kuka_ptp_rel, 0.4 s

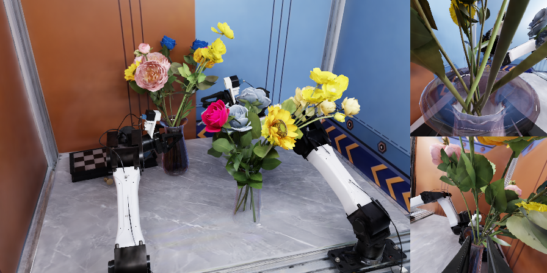R joints 16 153 127 68 -71 26, 531 10 273, -3 98 22, 97 -2 24, 27. L joints -3 150 97 80 72 -28, 547 120 161, 23 -96 14, -97 -23 1, 69. Camera -512 271 721, 85 -21 -48, -24 -97 0

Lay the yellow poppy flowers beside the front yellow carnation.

R: PTP_REL {A1 0.48, A2 -0.08, A3 -0.08, A4 -0.49, A5 -0.84, A6 -2.69}
R: GRIP(26.0)
L: GRIP(55.1)
